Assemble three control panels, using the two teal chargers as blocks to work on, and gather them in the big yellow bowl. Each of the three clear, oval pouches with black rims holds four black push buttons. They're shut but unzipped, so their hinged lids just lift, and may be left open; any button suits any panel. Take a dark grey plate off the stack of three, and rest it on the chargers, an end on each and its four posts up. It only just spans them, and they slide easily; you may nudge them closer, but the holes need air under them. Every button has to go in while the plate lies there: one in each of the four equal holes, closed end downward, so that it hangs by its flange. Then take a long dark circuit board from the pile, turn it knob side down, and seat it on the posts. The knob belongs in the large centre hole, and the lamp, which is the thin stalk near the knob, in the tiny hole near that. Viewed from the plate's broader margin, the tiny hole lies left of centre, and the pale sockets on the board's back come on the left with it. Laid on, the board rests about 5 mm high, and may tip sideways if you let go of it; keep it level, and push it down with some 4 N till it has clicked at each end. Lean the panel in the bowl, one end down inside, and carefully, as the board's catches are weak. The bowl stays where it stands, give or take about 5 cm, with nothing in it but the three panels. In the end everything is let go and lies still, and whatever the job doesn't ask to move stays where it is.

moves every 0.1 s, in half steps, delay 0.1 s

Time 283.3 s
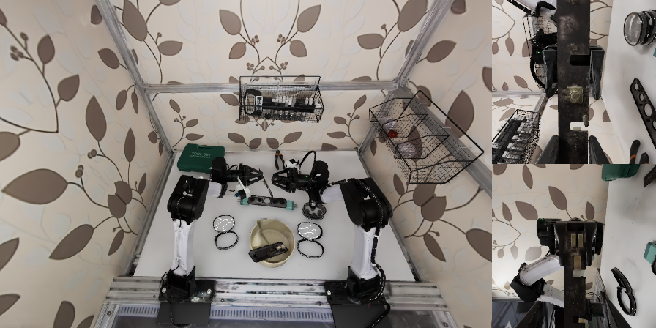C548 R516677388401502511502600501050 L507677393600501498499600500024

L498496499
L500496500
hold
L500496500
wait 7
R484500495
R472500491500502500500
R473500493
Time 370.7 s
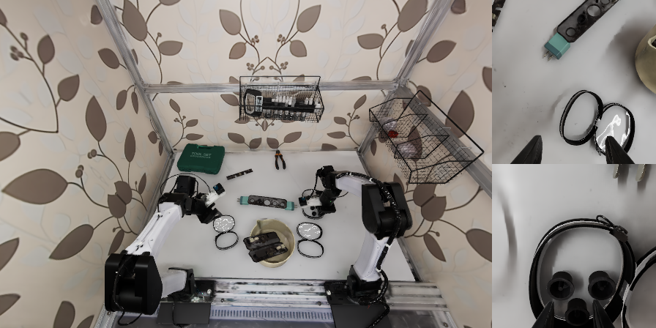C548 R572721370489599501499499600030 L460689358550582530555497416051

L568520553503526517482
L568520553503526517488
L568524550503526517494
L569528548501528518500
L570530547501530518500
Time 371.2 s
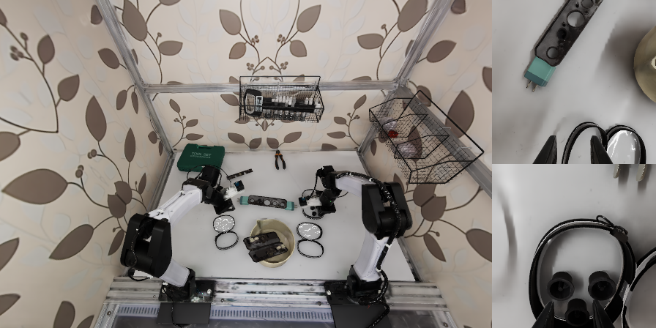C548 R572721370489599501499499600030 L475694366547587517538498408028

L571532545500532520500
L569532538497532520500
L567534534495532521500
L561536528495530521500
L553536522493528520500
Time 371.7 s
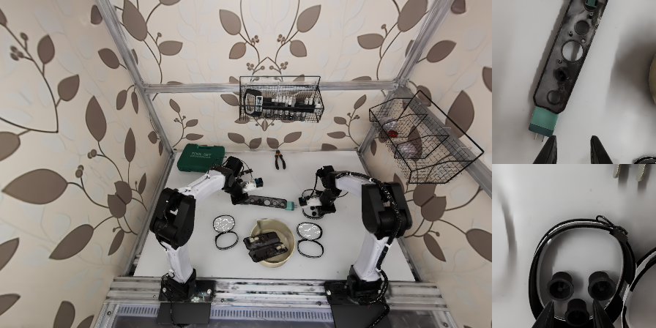C548 R572721370489599501499499600030 L491699376541591509519501402028

L539532511493524520500
L530528507493520517500
L522524504494516515500
L520524503493514512500
L517524500494512511500
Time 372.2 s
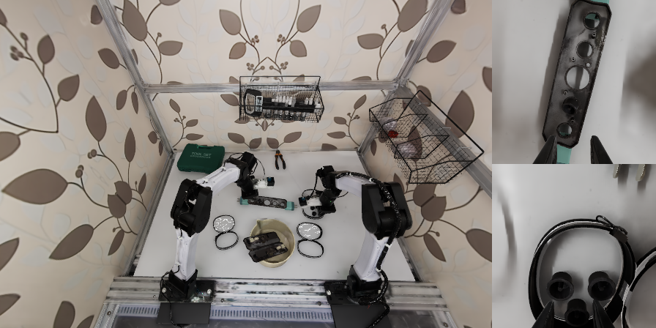C548 R572721370489599501499499600030 L500703382535593503506501400028

L515522496494510511500
L512522497494510511500
L512520497496510509500
L513520499496510509500
L512522497494508511500
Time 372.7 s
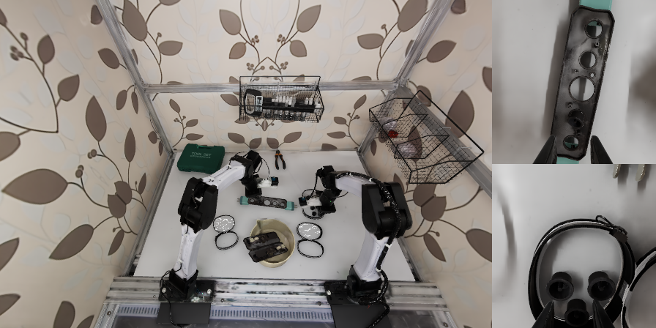C548 R572721370489599501499499600030 L504704384533594500501500400028

L509520494494506508500
L503520490494506508500
L498518489495504506500
L499516492495504506500
L499516492495504506500
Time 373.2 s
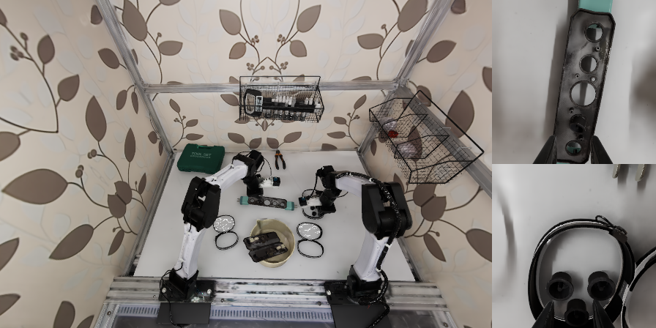C548 R572721370489599501499499600030 L505704384532595499499500400028

L499516492495502506500
L500516493496502505500
L500510493
L500504497
hold
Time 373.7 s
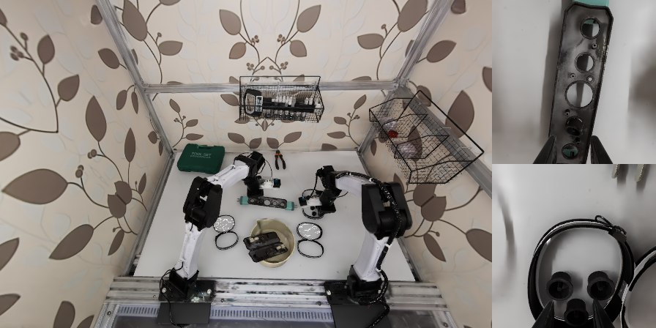C548 R572721370489599501499499600030 L505706383530595497498498400028

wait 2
L500500500500500500491
L500500500500500500491
L500500500500500500484
L500500500500500500486
L500500500500500500489
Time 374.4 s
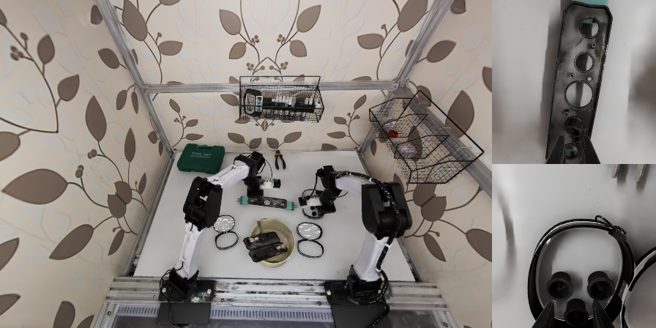C548 R572721370489599501499499600030 L505706383529596497498498400004

L500500500500500500495
hold
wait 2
L498504499500500507500
L497508498501500513500
L497514498500500520500
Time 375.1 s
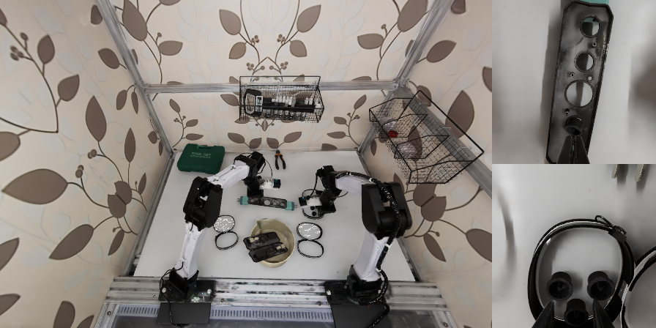C548 R572721370489599501499499600030 L505707383528596497498498400000

L498516493499498524500
L495514494499498522500
L493514492499496522500
L492512494499496524500
L494508498500496517500
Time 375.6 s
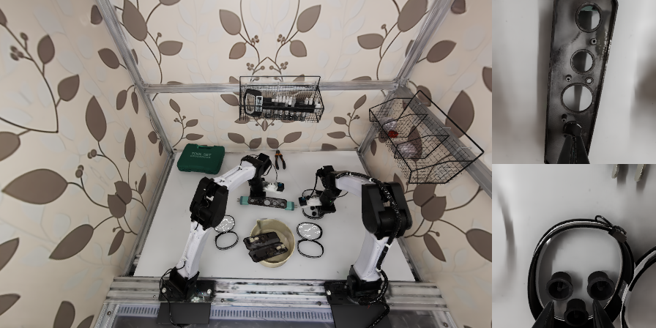C548 R572721370489599501499499600030 L506709383516599498496498400000

L494506498499496512500
L491502496498494506500
L491500498499494504500
L494500501
L496500499
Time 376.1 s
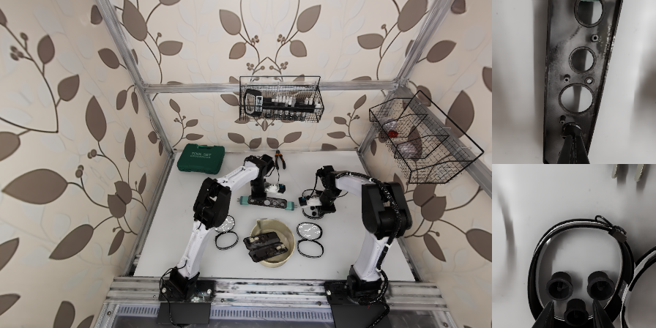C548 R572721370489599501499499600030 L505710382511599498496498400000

hold
hold
L500502500
L501506498
L503510500
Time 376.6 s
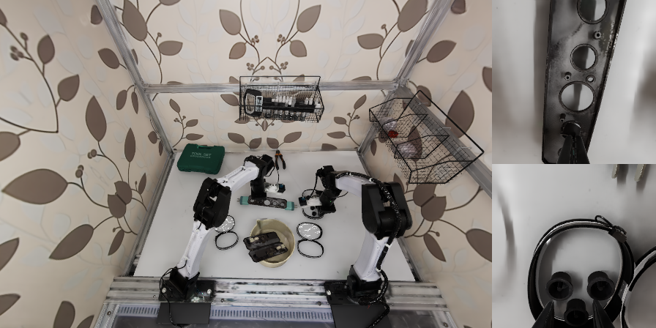C548 R572721370489599501499499600030 L505710382510600498498498400000

L504514498
L504516498
L504520495
L502520494
L502518494
L502516494
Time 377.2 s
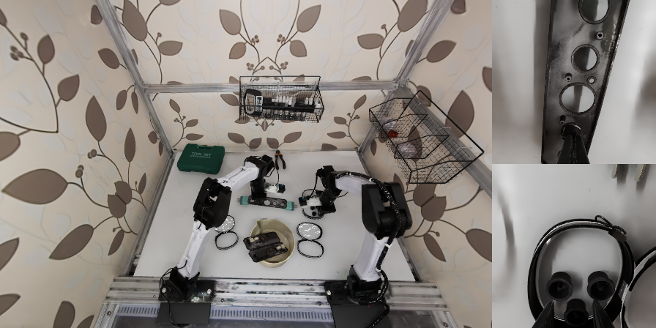C548 R572721370489599501499499600030 L505711382510599498499498400000

L502516494
L502516494
L502516494
L502514494
L502514494
L502516494
L502516494
L502516494
L502516494
L502516494
L502516494
L502516494
L502516494
L502516494
L502516494
L502516494
L503518492
L503518492
L503518492
L503518492
L503518492
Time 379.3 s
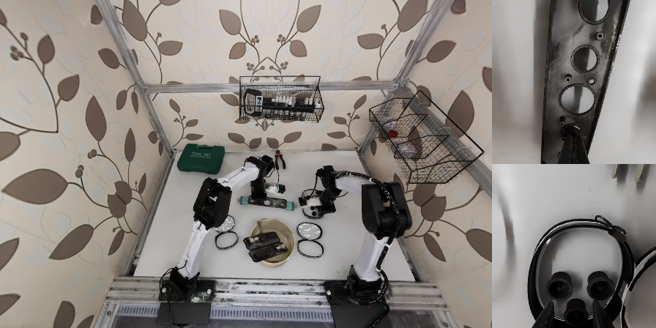C548 R572721370489599501499499600030 L505711382510600499499499400000

L503518492
L503518492
L502518494
L503518492
L505504496501502498500
L507490498504502495500
L506490499
L507492498
L507492498
L506492499
L507492498
L507492498
L506492499
L507492498
L504482501
L505474504506500495500
L500468507508500493500
L496464509508500493500
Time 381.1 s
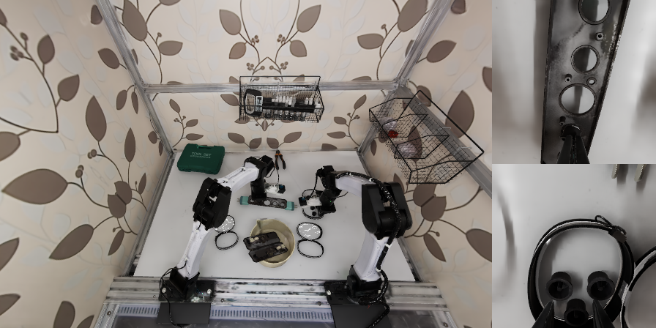C548 R572721370489599501499499600030 L505711382510599499499500400000

L496464509508500493500
L497466508508502493500
L500466507508502493500
L500466507506502495500
L500466507506502495500
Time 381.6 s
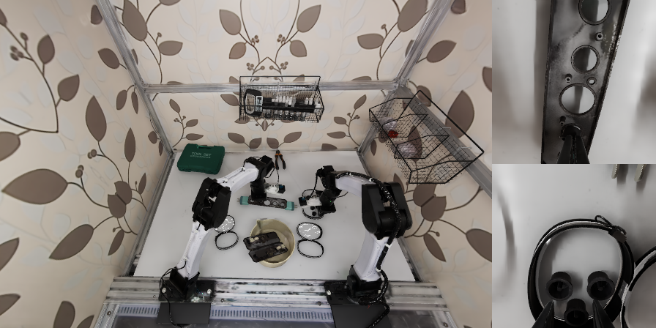C548 R572721370489599501499499600030 L505711382511599500499500400000

L500466507506502495500
L500466507506502495500
L500472507505500496500
L499484504
L498496503
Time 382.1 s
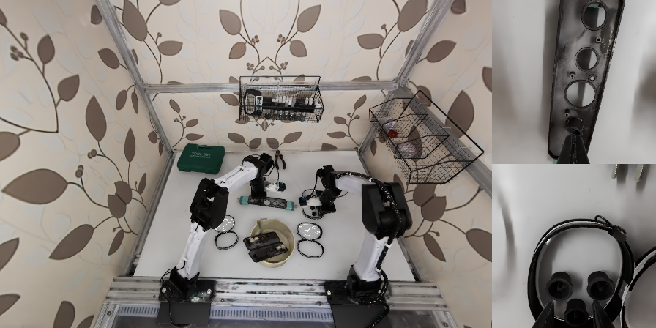C548 R572721370489599501499499600030 L506707383513599503498503400000

hold
hold
hold
hold
hold
hold
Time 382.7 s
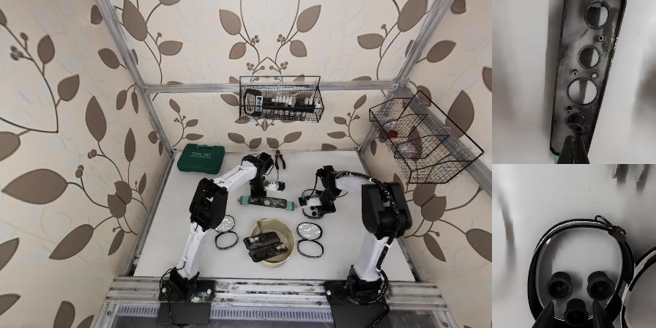C548 R572721370489599501499499600030 L505707383513599503498504400000

hold
L500504500
L500504500
L503506500498508493527
L503508500495516486527
L501510498492526477518
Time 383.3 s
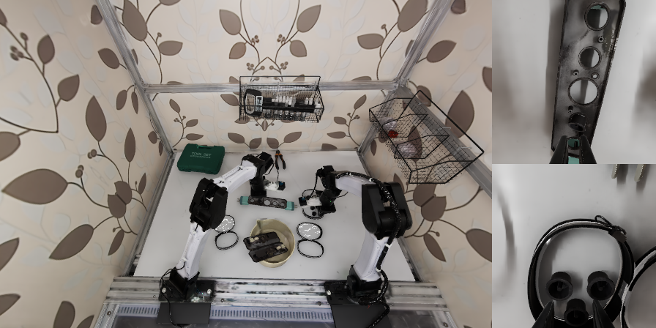C548 R572721370489599501499499600030 L505706384514599503497503400017

L501514496490534470500
L502516491489542464500
L507512490490546460500
L511510488489548457500
L511512486488548459500
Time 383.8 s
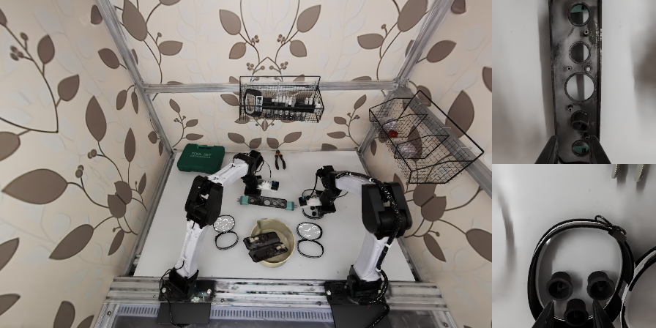C548 R572721370489599501499499600030 L503707385530595494479500402026

L509520484486544462500
L509526487485540467500
L510522483488528476500
L510516480490518483500
L511510478491512488500
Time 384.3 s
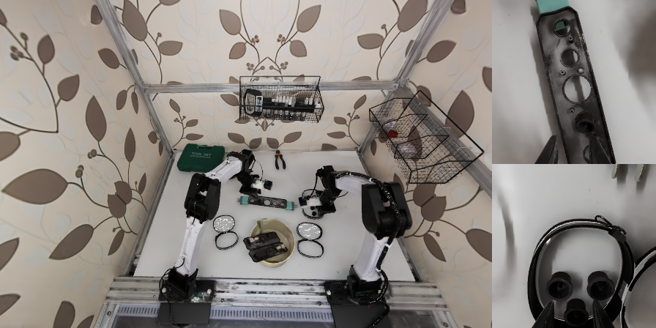C548 R572721370489599501499499600030 L503709386545588483459503409026

L510512480490508493500
L506514482491504496500
L505514484490502497500
L503514485491502498500
L501514488493502500500
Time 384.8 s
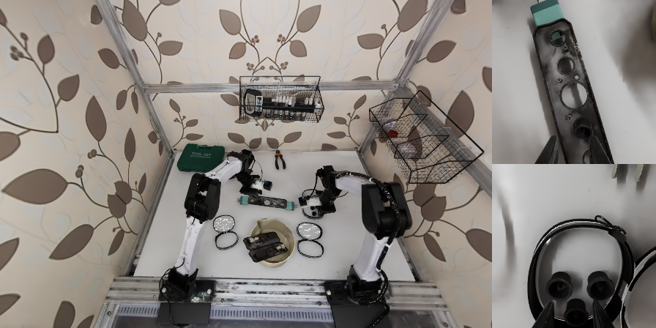C548 R572721370489599501499499600030 L504708385548585480456504410026

L500510493
L501506496
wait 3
L501506496499502502500
L503510492498506503500
L503510492498506503500
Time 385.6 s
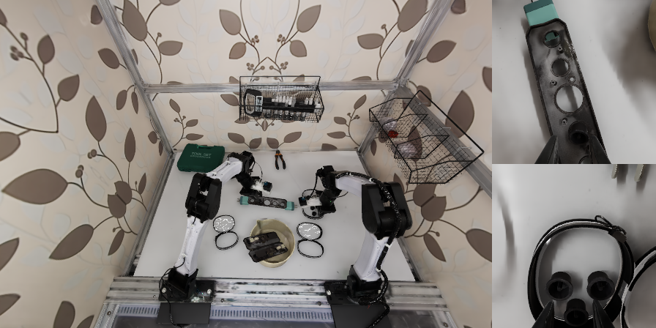C548 R572721370489599501499499600030 L504710384548585477455501411026

L502512497
L503508500500504500500
L504506501502504501500
L504508501499502502500
L504506501
